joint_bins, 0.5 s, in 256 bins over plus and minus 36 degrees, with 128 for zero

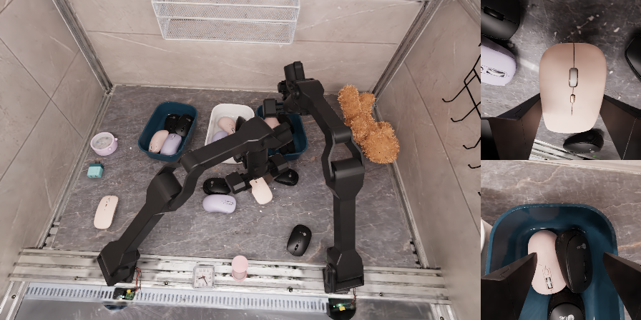R joints 15 132 120 -49 3 6, 549 -173 100, 49 7 -87, 14 -99 0, 68. L joints -52 137 129 -84 10 -82, 252 -75 76, -16 -8 -98, 49 -87 -1, 51. Camera -111 -24 821, 52 1 -85, 4 -100 2

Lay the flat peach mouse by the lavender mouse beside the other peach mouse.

128 128 128 128 128 128 205 158 98 87 134 123 173 119
